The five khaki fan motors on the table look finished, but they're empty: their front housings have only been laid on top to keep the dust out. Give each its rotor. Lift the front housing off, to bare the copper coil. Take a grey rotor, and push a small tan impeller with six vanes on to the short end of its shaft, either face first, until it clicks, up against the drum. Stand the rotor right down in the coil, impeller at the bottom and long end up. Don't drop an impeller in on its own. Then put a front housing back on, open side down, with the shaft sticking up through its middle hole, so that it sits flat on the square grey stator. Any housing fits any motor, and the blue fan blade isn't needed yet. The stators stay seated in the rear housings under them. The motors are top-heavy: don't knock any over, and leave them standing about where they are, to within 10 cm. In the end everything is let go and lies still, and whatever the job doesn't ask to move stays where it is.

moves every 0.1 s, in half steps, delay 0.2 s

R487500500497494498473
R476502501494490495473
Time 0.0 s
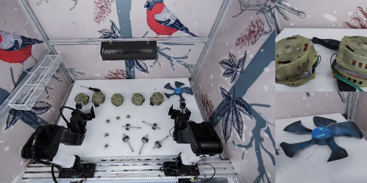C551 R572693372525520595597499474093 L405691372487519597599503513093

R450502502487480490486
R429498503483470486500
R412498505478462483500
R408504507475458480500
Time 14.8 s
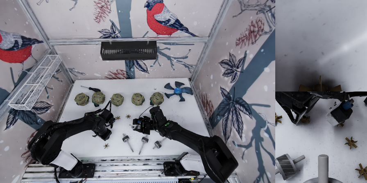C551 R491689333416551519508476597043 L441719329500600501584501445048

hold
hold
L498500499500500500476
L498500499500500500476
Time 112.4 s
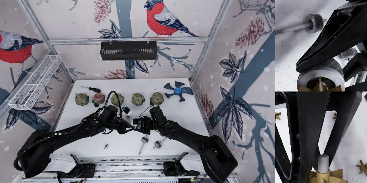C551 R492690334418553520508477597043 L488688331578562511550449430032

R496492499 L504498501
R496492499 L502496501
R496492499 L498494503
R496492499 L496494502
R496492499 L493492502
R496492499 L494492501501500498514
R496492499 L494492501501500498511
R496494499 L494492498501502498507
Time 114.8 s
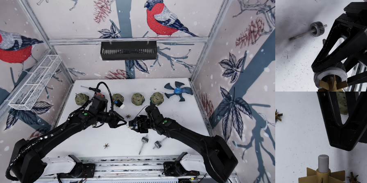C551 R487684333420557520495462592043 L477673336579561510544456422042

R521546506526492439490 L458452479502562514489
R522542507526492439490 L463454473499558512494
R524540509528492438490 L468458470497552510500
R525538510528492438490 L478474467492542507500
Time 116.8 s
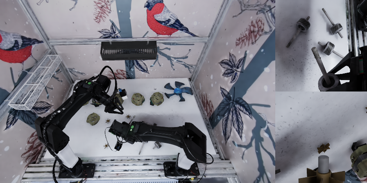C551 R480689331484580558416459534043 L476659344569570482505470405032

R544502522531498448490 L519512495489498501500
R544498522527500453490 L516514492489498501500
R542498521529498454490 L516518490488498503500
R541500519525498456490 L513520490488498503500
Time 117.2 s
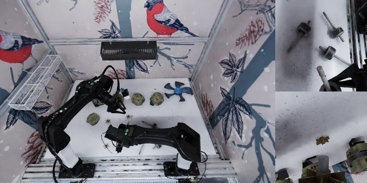C551 R479690332492575566409468525043 L480660344570569483505471404032

R542502518523500457490 L511522489488498503500
R542504518523500457490 L513524490488498503500
R540502517521502461490 L510520487488498503500
R540500517519502464490 L506514489489498504500
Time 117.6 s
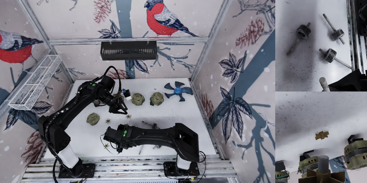C551 R479689332495572570406473521043 L482661344571569482505471404032

R540500517517504465490 L503512490489498504500
R542500518516504467490 L500510490489498504500
R540500517516504467490 L500510490489498504500
R539500515515504471490 L499510489489498504500
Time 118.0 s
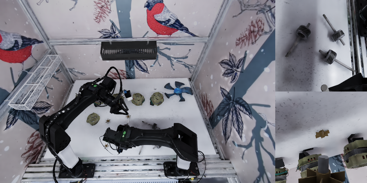C551 R480690332497570571405476520043 L483662344571568482505471405032

R533496513513502477490 L499510489489500504500
R525492510510502485490 L499510492489500504500
R517492508507502491490 L498506493492500504500
R512494504505502494490 L498502496
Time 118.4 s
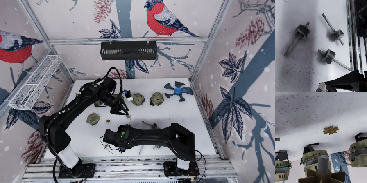C551 R483690333504567574403484519043 L483663343570569481506468405032

R506498502 L500494497
L501492498
L502492501
L503492502
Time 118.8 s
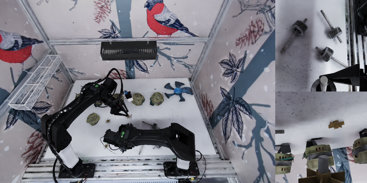C551 R485689334507565576403488519043 L483664343569569479506465406032

L503492502
L503494502
hold
hold
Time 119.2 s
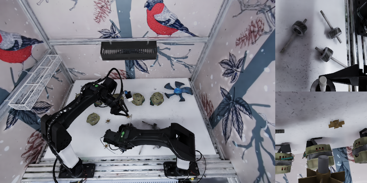C551 R485689334507565576403488519043 L483664343569569479506466406032

L510508497
L516516492498500499500
L520522490496500499500
L516524492
L512522497
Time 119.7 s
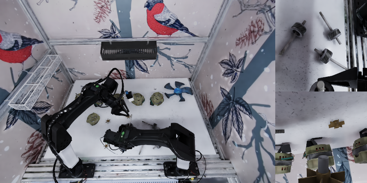C551 R485689334507565576403488519043 L484664342569569479506465406032

L514524498
L512526497
L514524496
L514524498
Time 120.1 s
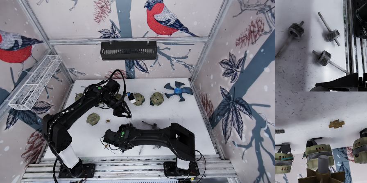C551 R485689334507565576403488519043 L487666341569569478506464407032

L510520500
L506518502
L502516501
L499514502
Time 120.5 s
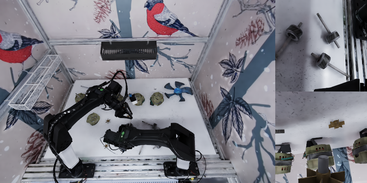C551 R485689334507565576403488519043 L489668340570568478505464407032

L499516502
L500514500
L500512500
L499506502
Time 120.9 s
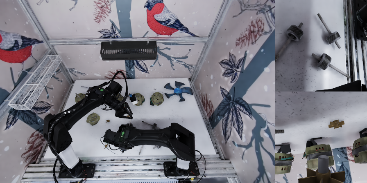C551 R485689334507565576403488519043 L489669340570568478506464407032

hold
hold
hold
L500502500500498500468
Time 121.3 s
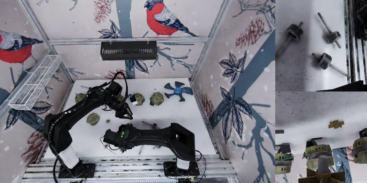C551 R485689334507565576403488519043 L489669340570568478506464407032

L500502500499498502468
L499502502500500500488
L500498500500500500493
L500498500500500500493
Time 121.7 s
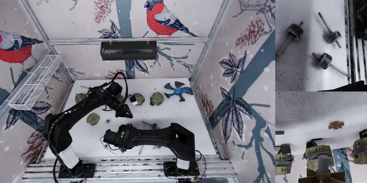C551 R485690334507565576403488520043 L489670340570568478506464407008

L500498500500500500493
R500498503500500500522
R502498501500500500522
R502498501500500500519
L501496498
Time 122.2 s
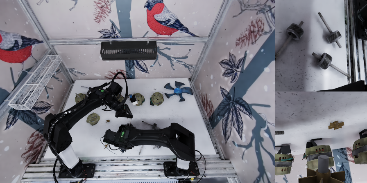C551 R484690334507565576403487520054 L489670340569569478506464407008

L501494498
L501494498
L501494498
L501494498
R499486482 L499498504500498497493
R499472463 L497500513
R497460449 L487502526504492498493
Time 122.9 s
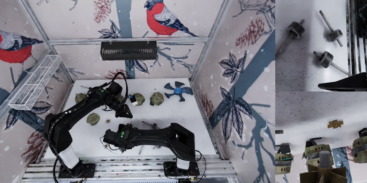C551 R484689334507565576403487520064 L489671340569569478507464407008

R500456442 L480502538506486499493
R511470460 L459498555510472500493
R518484481 L443494562515462504493
R519496495501504496500 L431486565519454508493
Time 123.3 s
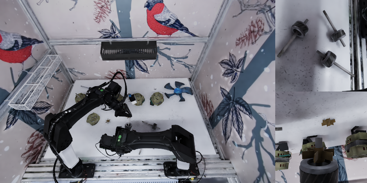C551 R481684327504565576403485518064 L487671343569569481510464407008

R514496498 L427468567525452507493
R511496499 L448464553524464501493
R508496499 L447466555523462503493
R508496499 L440474560523458506493
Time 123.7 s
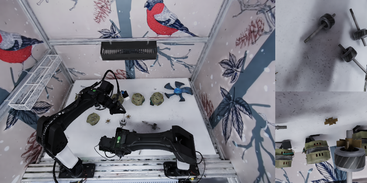C551 R482683326506565576403486519064 L477672351568573497531468410008

R506498499 L449476549521464506493
R504498498 L440470557523460506493
L438466563526456505493
L447470555525464504493
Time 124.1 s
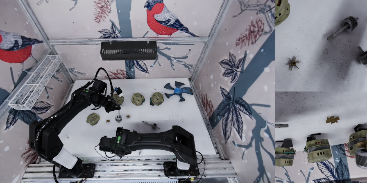C551 R483682326506565576403486520064 L469671357565575512546473416008

R501504498 L439468561526460505493
L435464566528456507493
L445466556526464505493
L436460562528460507493
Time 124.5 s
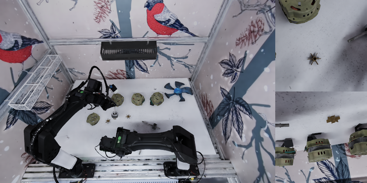C551 R484682326506565576403487520064 L461670363559576526561479424008

L430458567531456506493
L441460558528462507493
L432458564531458509493
L428454568534454509493
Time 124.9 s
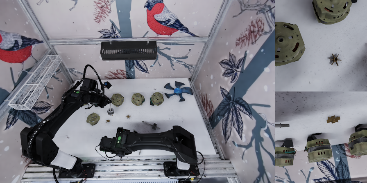C551 R484682326506565576403487519064 L453669369551577539574485435008

L437454560531460506493
L428450565532456508493
L424446570534452509493
L435446563534460509493
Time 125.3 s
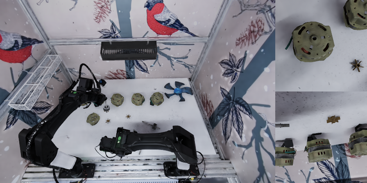C551 R484682326506565576403487519064 L445669375540577550585491447008

L431444565534458509493
L431444565534458509493
L431444565534458509493
L434444565534460509493
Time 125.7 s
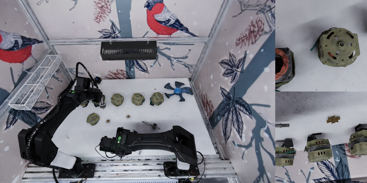C551 R484682326506565576403487519064 L437667380528575560592496462008

L440446560532464508493
L448448556529468508493
L453450552529472508493
L458450551528474507493
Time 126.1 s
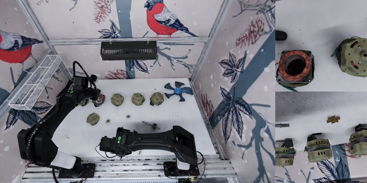C551 R484682326506565576403487519064 L430666384517573566597501475008

L463446547528478507493
L463446547528480507493
L463444547529480505493
L463440547531478506493
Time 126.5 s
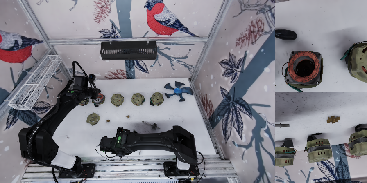C551 R484682326506565576403487519064 L427666386511572568598503481008

L466438547531480506493
L471440543529482505493
L475442539526486505493
L476442537526486505493
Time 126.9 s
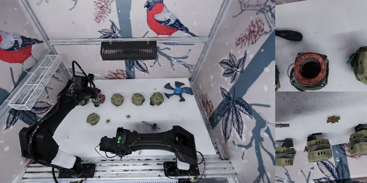C551 R484682326506565576403487519064 L425666388508571570599504485008

L477442535526488505493
L477444535526488505493
L480448532525490504493
L485458526519492502493
